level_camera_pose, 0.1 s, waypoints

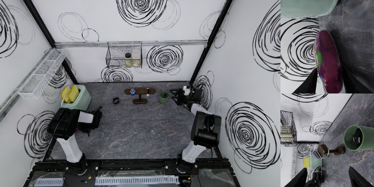R 235 699 583, -67 30 68, 33 94 -10, 74. L -480 851 398, -90 42 10, 41 91 -5, 45. Camera 882, 0 76 65, 100 0 0
R559675396433530568533594490074 L380713350410542510541591495045

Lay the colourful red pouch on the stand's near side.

R559676396434531568533594490074 L380713350409541510541591495044
